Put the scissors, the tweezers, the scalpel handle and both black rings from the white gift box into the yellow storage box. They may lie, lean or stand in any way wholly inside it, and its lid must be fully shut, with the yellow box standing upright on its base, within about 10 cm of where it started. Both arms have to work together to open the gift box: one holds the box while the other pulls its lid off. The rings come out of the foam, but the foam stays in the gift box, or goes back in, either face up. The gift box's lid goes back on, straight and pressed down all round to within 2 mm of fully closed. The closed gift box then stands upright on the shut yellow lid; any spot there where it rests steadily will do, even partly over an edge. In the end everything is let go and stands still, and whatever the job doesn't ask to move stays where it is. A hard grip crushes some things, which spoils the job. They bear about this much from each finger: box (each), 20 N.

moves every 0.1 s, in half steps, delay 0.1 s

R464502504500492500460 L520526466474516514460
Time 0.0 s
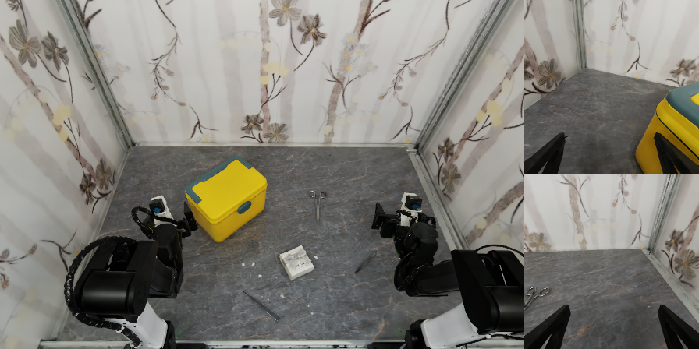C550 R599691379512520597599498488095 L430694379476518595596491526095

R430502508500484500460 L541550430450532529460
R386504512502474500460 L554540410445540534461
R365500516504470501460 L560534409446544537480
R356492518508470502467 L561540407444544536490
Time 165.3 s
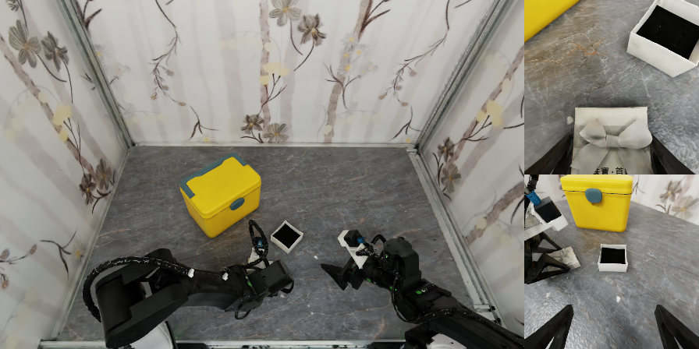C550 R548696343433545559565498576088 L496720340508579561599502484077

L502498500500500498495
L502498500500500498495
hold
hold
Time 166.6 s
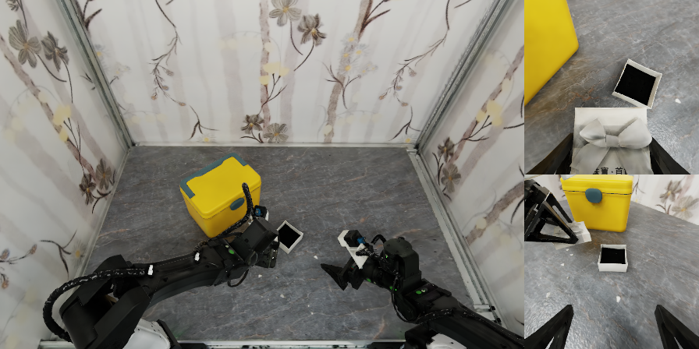C550 R548696343433545559565498576088 L499701355530576558593489466072

L541476579538558476500
L530510566532548485500
L536534529515536495500
L544538504502528500500
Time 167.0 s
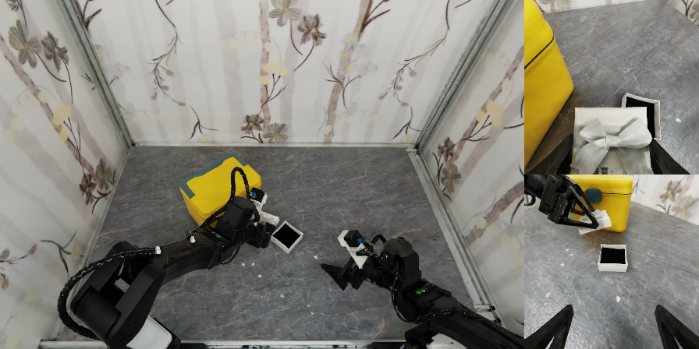C550 R548696343433545559565498576088 L500701370547565560584486448072

L545516494500522498500
L538500495501516496500
L531486499506514493500
L529484501506512493500
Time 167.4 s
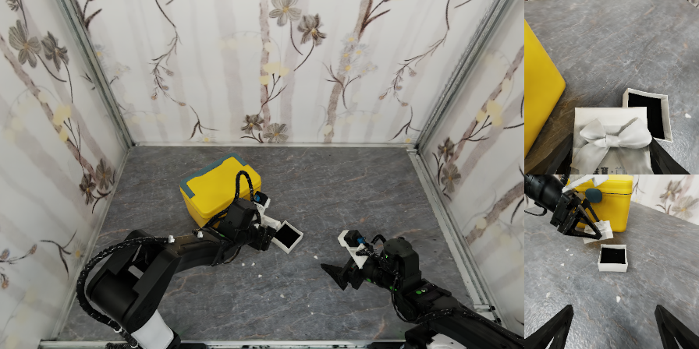C550 R548696343433545559565498576088 L502706370549567556582487444072

L527486498505512495500
L525488498503512495500
L523490499503510495500
L515494499503506497500
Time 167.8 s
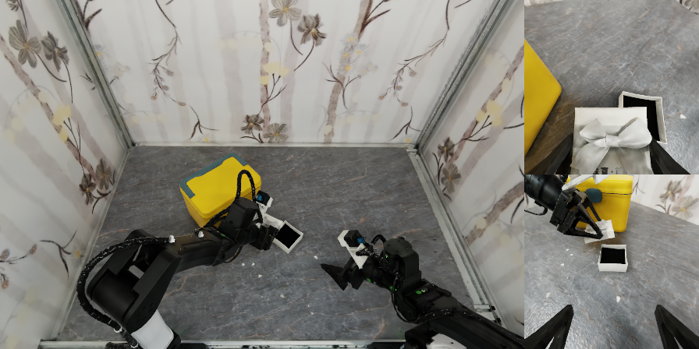C550 R548696343433545559565498576088 L504705370551566555580487442072

L506498499
hold
hold
hold
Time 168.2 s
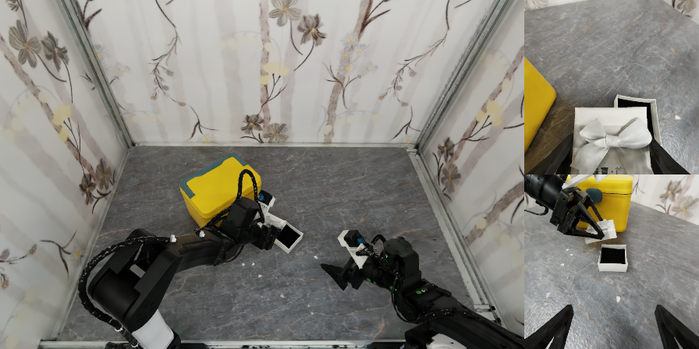C550 R548696343433545559565498576088 L506704370554564555578486439072

hold
L510510500498502501500
L520516501495504503500
L531522499495506503500
L535522498495508503500
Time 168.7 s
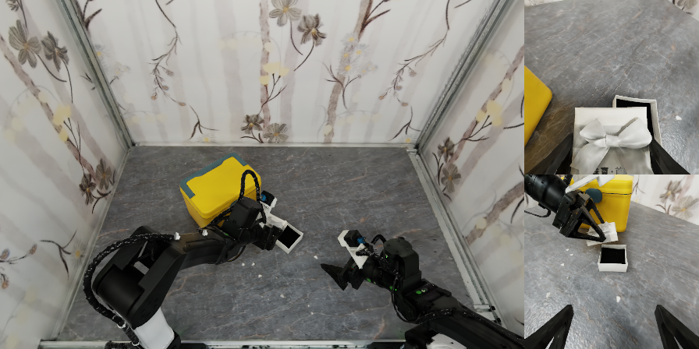C550 R548696343433545559565498576088 L507706371554565553578486439072

L533522498495508503500
L531520499495506503500
L521512499
L511506498
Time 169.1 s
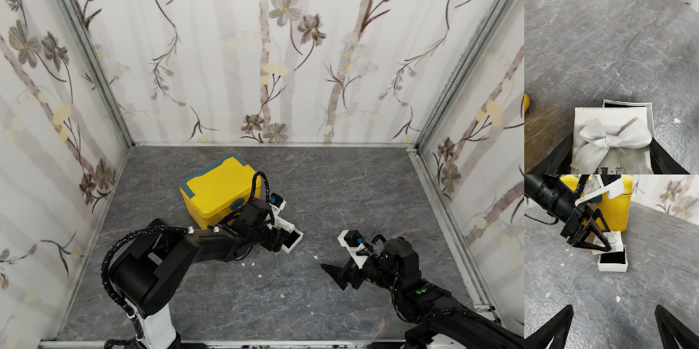C550 R548696343433545559565498576088 L513710370555567549575486436072

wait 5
L498504500
L499504498
L497504497
L497504497
L498502500
hold
L509502498500502500500
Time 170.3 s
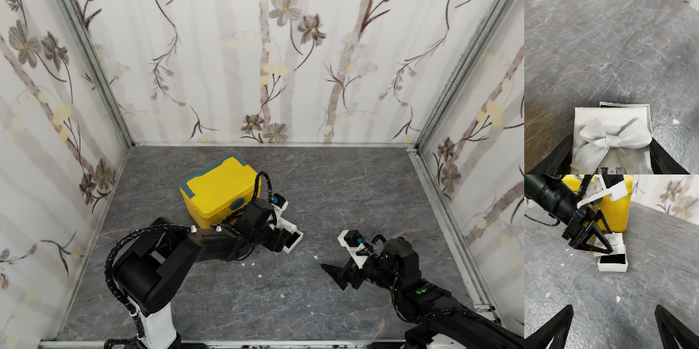C550 R548696343433545559565498576088 L514710370555568549575486435072

L521500499500504500500
L531500499502506499500
L534498502502506499500
L534498502502506499500
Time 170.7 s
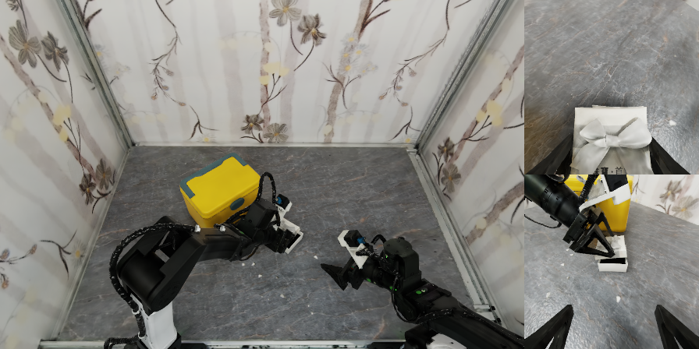C550 R548696343433545559565498576088 L517711370556568547573486433072

L534494504502506499500
L532496503502506499500
L528500502
L522506501500504500500
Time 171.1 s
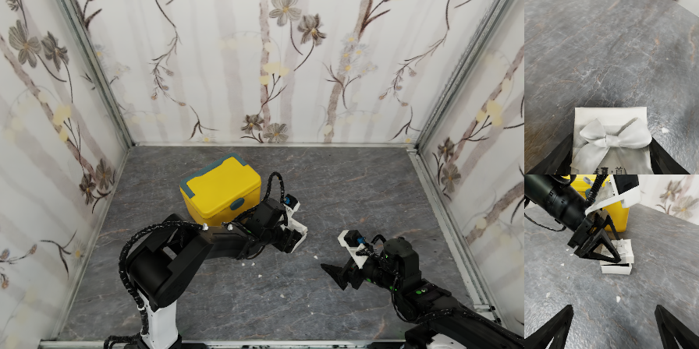C550 R548696343433545559565498576088 L523711370558567546571486431072

L520508501
L518506502500504500500
L518504502
L516508502501502506500
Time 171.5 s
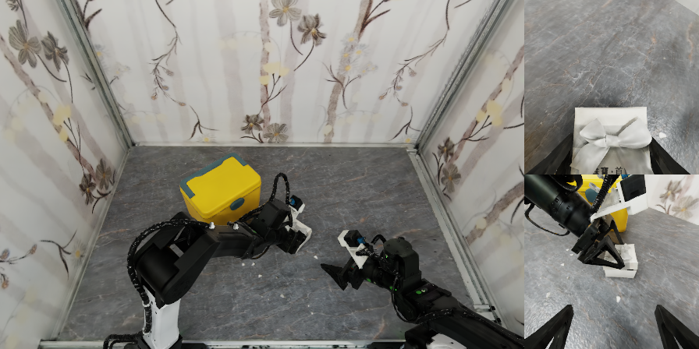C550 R548696343433545559565498576088 L526712370559568544569486429072

L514510501501502513500
L510514500502502519500
L504518501500500525500
L498522501502500527500
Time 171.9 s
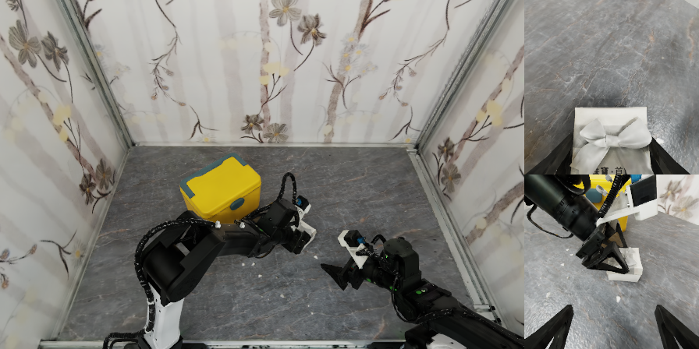C550 R548696343433545559565498576088 L529713370557570543569489428072

L496524501501500529500
L490528500502500527500
L488532499500498525500
L486528499500498516500
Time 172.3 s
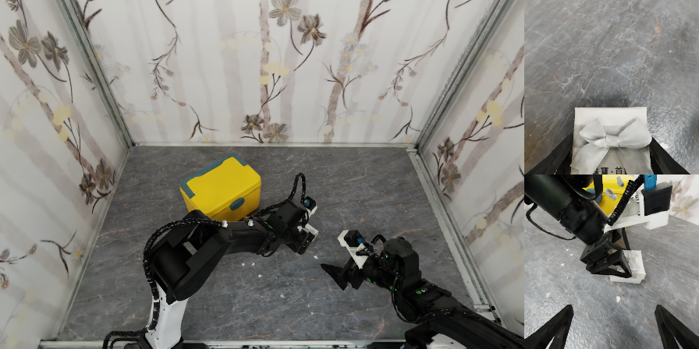C550 R548696343433545559565498576088 L531714370549575544569496428072

L486520499499498512500
L486518499500500510500
L488514499500500508500
L490514500500500508500
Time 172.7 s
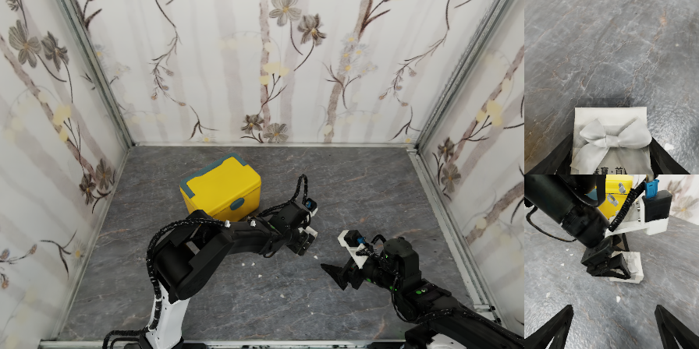C550 R548696343433545559565498576088 L530715370546577544570499428072

L490514500499500506500
L490512500499500506500
L490512498
L490512498
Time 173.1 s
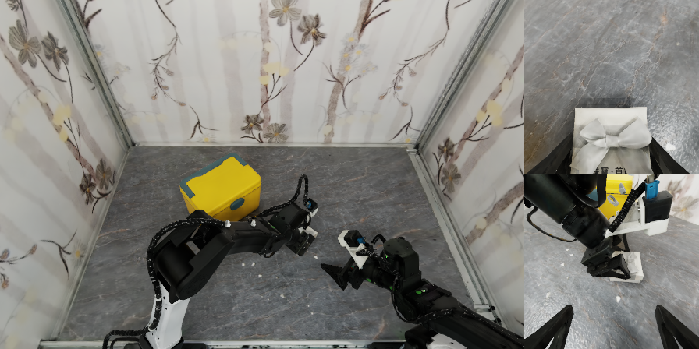C550 R548696343433545559565498576088 L530715370546577544569500428072

L490512498
L490510498
L493510496
L495510495
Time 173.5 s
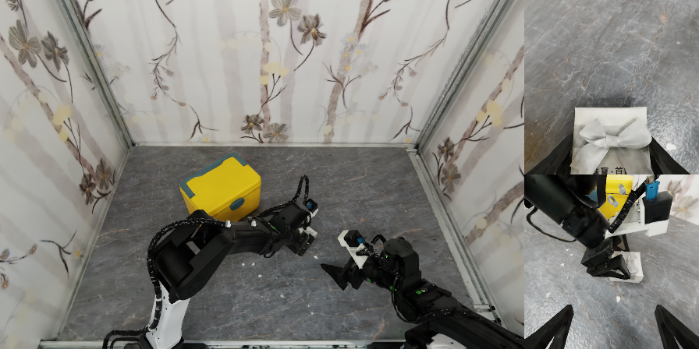C550 R548696343433545559565498576088 L530716370546577544569501428072

L495510495
L495510495
L495510495
L495508495
L495508495
L495508497
L497506497
L497506497
L497506497
L497506497
L497506497
L497506497
L497506497
L497506497
L497506497
L499506498
L485480486492500508500
L473454475487500513500
L471410475487498513500
L474366480491498510500
L482324498500496498500
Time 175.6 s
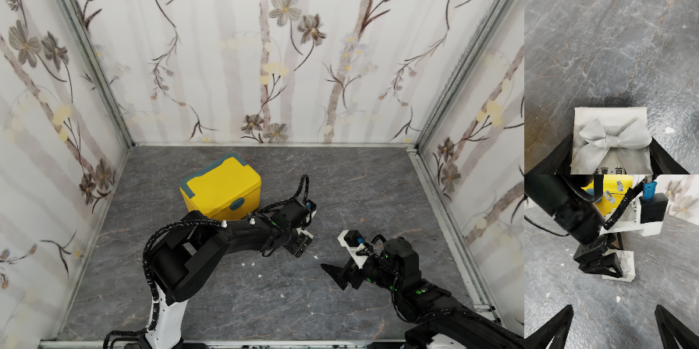C550 R548696343433545559565498576088 L525715366537585538569502428072

L492290519511496486500
L485274538520490476500
L474274549525486471500
L452296565528482469500
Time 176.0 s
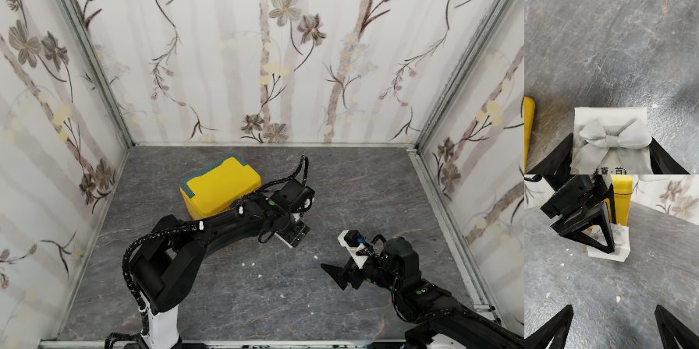C550 R548696343433545559565498576088 L520696366532588536571503430072

L438312574532478468500
L422332580532474470500
L413342582534472471500
L409352581535472473500
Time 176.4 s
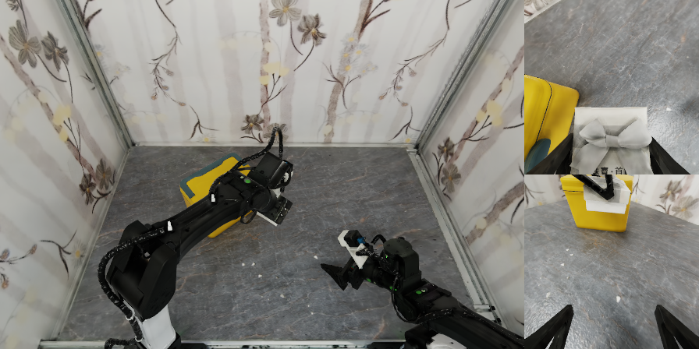C550 R548696343433545559565498576088 L505682375528585544581503442072

L403358580539472474500
L401364580541474475500
L397370581544474477500
L386388584543470481500
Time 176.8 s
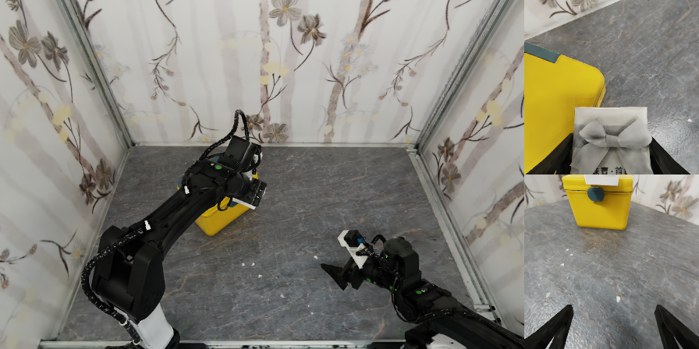C550 R548696343433545559565498576088 L487676384523583551590501457072

L389400581542472485500
L434428561534484487500
L475450547529494490500
L506446536529502492500
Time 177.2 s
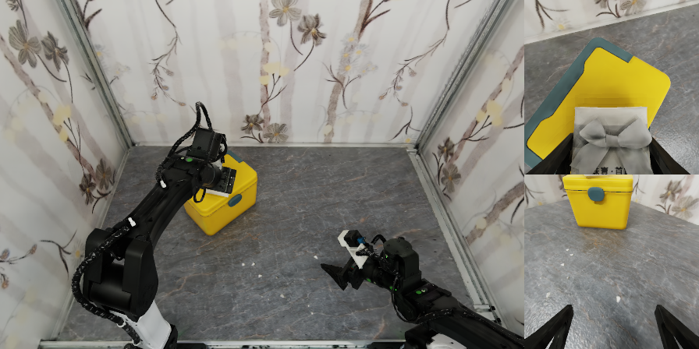C550 R548696343433545559565498576088 L467677392513582556597501474072

L517438535529506492500
L517436533527504492500
L516436530527504492500
L516438530527504492500
L516436530527504492500
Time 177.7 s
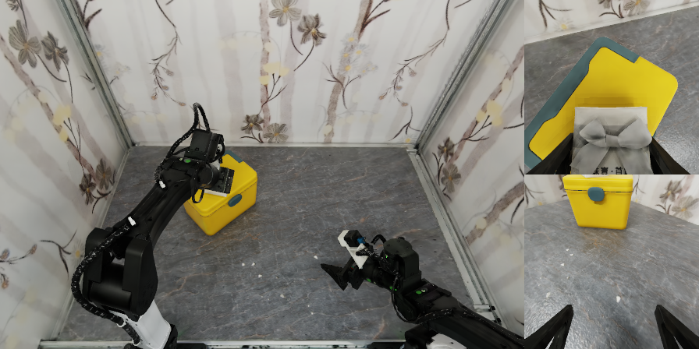C550 R548696343433545559565498576088 L466677392513581557597502475072

L516438528525504491500
L514442526522504493500
L511446521520504494500
L509454514518504494500
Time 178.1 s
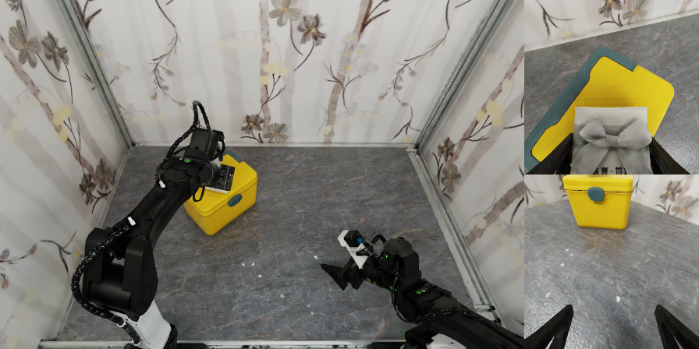C550 R548696343433545559565498576088 L467675395514578561597502475072

L506466508511502496500
L504478501507502497500
L502490499
hold
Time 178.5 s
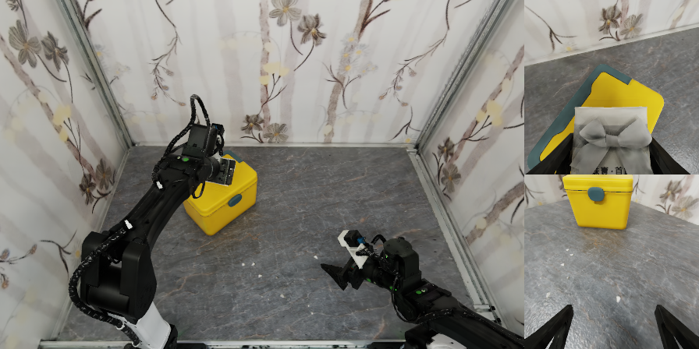C550 R548696343433545559565498576088 L468670397517574565596502473072

L499504498
L499504498
L499504498
L499504498
L499504498
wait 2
L499504498
L499504498
L492516506496496501500
L485530513491494502500
L481540518489494502500
L483552521487494503500
L483554519487494503500
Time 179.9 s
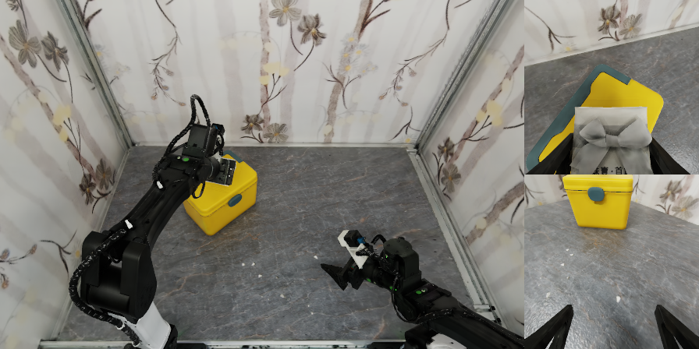C550 R548696343433545559565498576088 L468671397517574565596501473072

L486548515487494503500
L491532512491496502500
L491526510493496503500
L491522510494496501500
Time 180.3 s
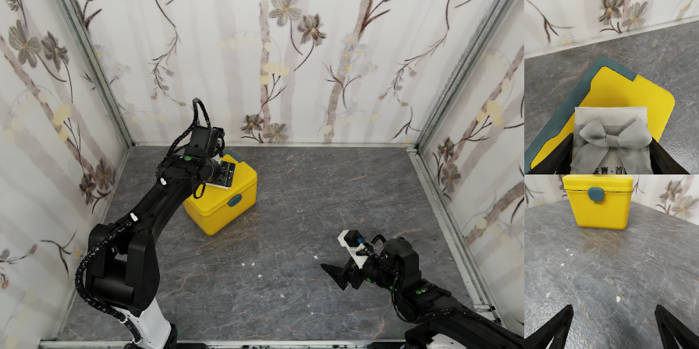C550 R548696343433545559565498576088 L468675398516577562597501474072

L491520510494496501500
L491520510494496501500
L491520510496496501500
L490518506496496501500
L493512503
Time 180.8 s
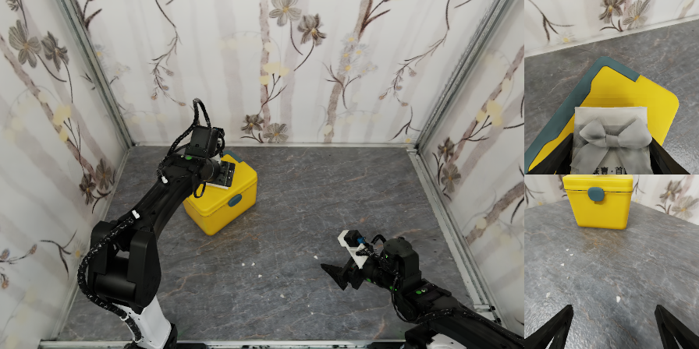C550 R548696343433545559565498576088 L467677399515578561597501474072

L496506501
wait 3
L500506500
L500508500
L500508500
L500508500
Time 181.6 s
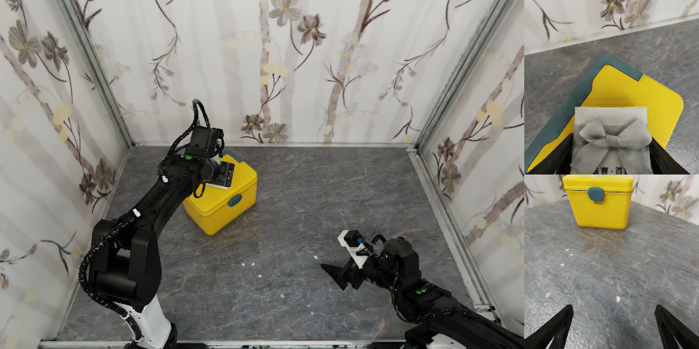C550 R548696343433545559565498576088 L467677399515578561597501475072

L500508500
L500508500
L499508498
L499508498
L499508496
L499508496
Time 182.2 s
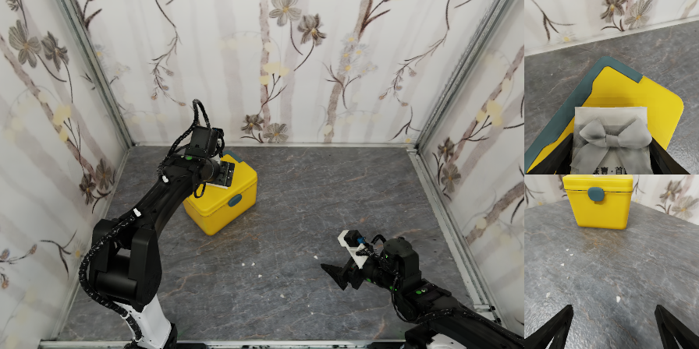C550 R548696343433545559565498576088 L467677400515577561597501475072

L499508496
L497508493
L497508493
L497508493
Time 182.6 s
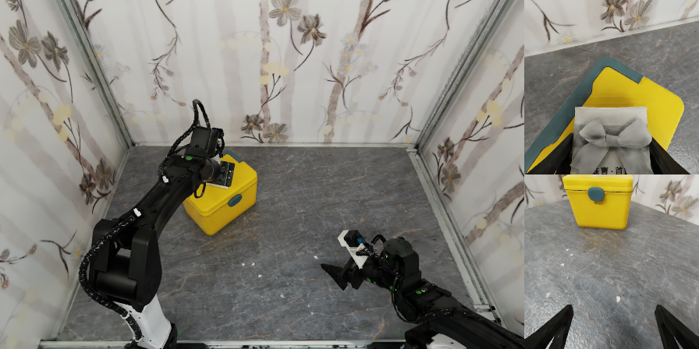C550 R548696343433545559565498576088 L467678400515577562597501475072

L497506493
L498502491496500501519
L498496491494500501519
L494478474493500503511
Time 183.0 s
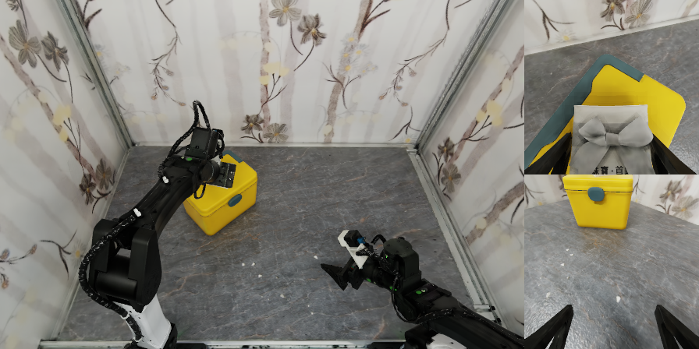C550 R548696343433545559565498576088 L467679399515578560597501475085

L490456463
L485430439502500500500
L480404419506500499500
L474402393511502498500
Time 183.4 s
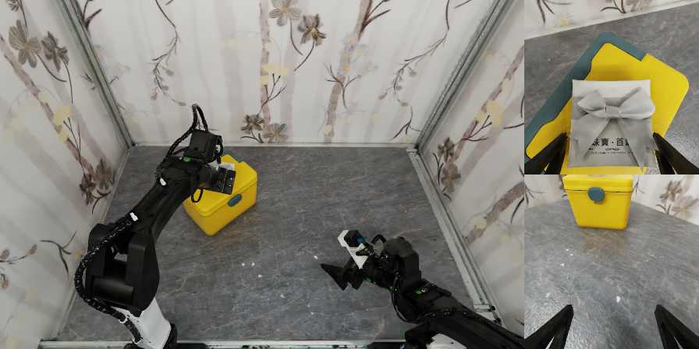C550 R548696343433545559565498576088 L465678392513582555597501476091

L471416376511502498500
L475442389509502498500
L481452413509502498500
L492466455507502497500
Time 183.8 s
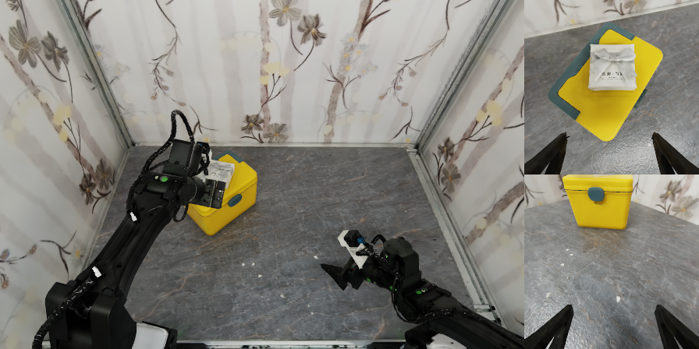C550 R548696343433545559565498576088 L460667374513580558597501476091

L498476481
L503478497
L502478500506502499500
L503476503506502499500
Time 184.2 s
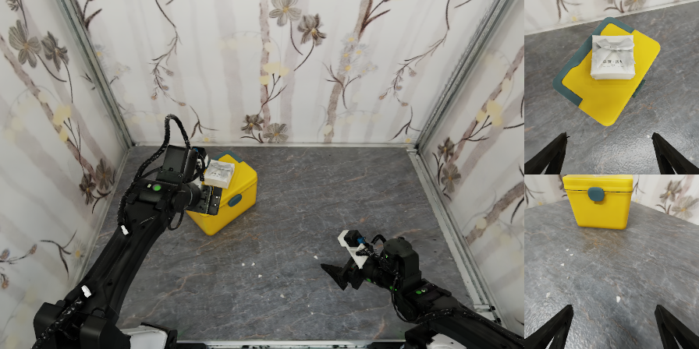C550 R548696343433545559565498576088 L459666369513580558597501476091

L503476503507502497500
L503476503507502497500
L503476503509502498500
L503476505509502498500
L503478505507502497500
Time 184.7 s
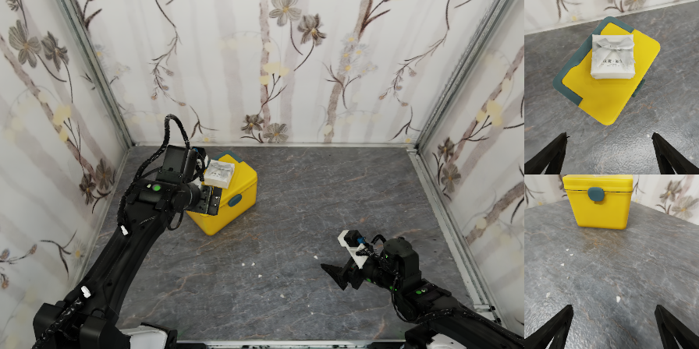C550 R548696343433545559565498576088 L459666369513580558597501476091

L503486505
L501494502
hold
hold
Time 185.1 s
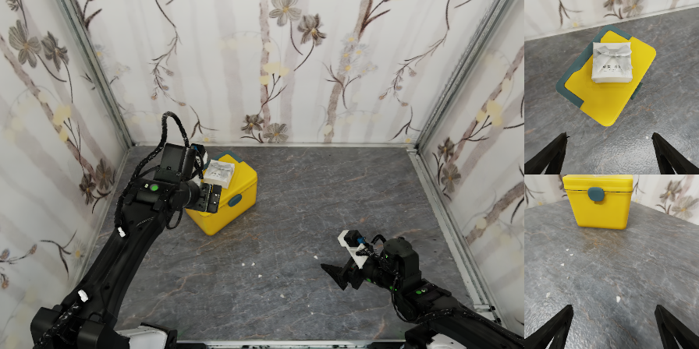C550 R548696343433545559565498576088 L459664370514579560597501476091

hold
hold
hold
hold
